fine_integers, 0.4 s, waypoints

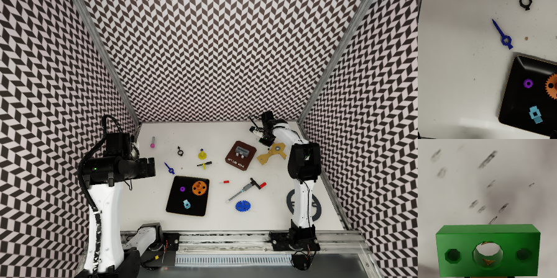R 514 -282 67, 33 -22 -92, 74 -55 40, 20. L 197 328 306, 47 6 -88, 15 -99 1, 92. Camera -120 56 881, 63 1 -78, 0 -100 -2
51421,-28231,6720,24713,12507,2855,1992,19722,32768,30621,-30114,-2342,-7630,9160

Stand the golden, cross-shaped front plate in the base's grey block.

53418,-22230,15720,20513,14002,4458,0,19684,32772,30614,-30133,-2283,-7672,9160
